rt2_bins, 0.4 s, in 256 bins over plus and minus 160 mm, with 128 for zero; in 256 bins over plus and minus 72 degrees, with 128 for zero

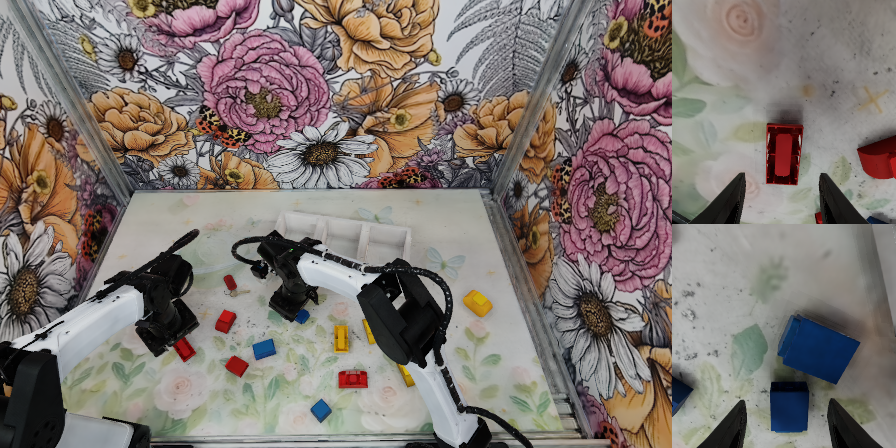R 327 33 41, 13 17 -98, 84 -54 2, 58. L 234 278 66, 11 9 -99, 71 -71 1, 52. Camera -146 -68 885, 65 0 -76, -1 -100 0

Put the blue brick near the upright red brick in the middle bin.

0 128 127 127 128 128 128 97 128 128 128 128 128 128 112
